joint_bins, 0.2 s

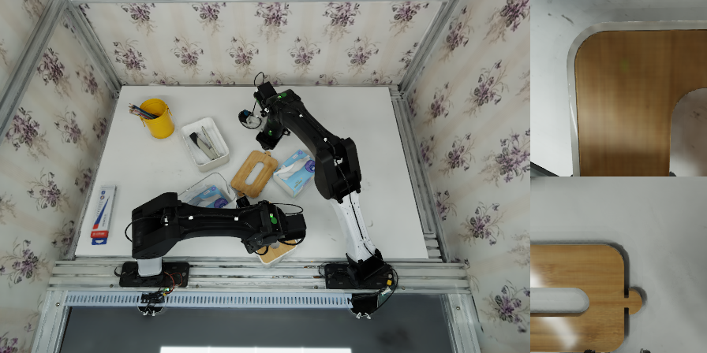R joints 31 135 124 -69 -7 -28, 417 -29 87, 10 19 -98, 87 -50 -1, 23. L joints -78 108 76 -63 -15 -109, 108 2 56, 23 15 -96, 50 -86 -1, 44. Camera -160 -32 965, 46 1 -89, 1 -100 -1

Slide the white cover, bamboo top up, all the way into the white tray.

128 128 128 128 128 128 69 128 127 131 124 128 128 0
